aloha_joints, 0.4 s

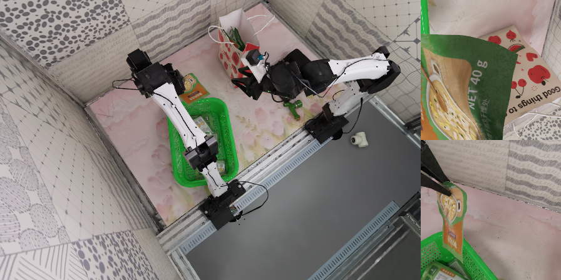R joints 67 90 96 -35 41 20, 274 55 373, 86 35 -38, 38 -93 0, 39. L joints -1 116 138 -92 39 -78, 412 196 308, 24 -64 -73, 89 -17 43, 6. Camera -15 389 1033, 24 -19 -95, -59 -81 1
[-0.015, 2.020, 2.405, -1.612, 0.678, -1.366, 0.07, 1.170, 1.573, 1.675, -0.607, 0.718, 0.343, 0.44]

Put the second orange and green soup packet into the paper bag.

[-0.192, 1.828, 2.143, -1.228, 0.779, -1.938, 0.00, 1.169, 1.575, 1.675, -0.610, 0.711, 0.350, 0.44]
